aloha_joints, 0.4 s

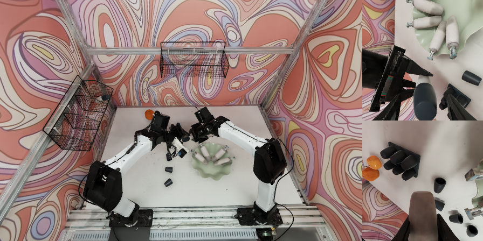R joints 35 111 92 -40 -12 96, 380 4 143, 29 46 -84, -77 -41 -49, 32. L joints -26 88 66 -25 32 116, 333 45 193, 30 -73 -62, -29 55 -78, 62. Camera -119 65 896, 63 0 -78, -1 -100 -1
[-0.450, 1.538, 1.158, -0.432, 0.551, 2.026, 0.65, 0.612, 1.939, 1.604, -0.695, -0.216, 1.674, 0.33]

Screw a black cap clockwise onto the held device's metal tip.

[-0.448, 1.540, 1.149, -0.430, 0.552, 2.028, 0.65, 0.612, 1.939, 1.604, -0.695, -0.216, 1.674, 0.00]
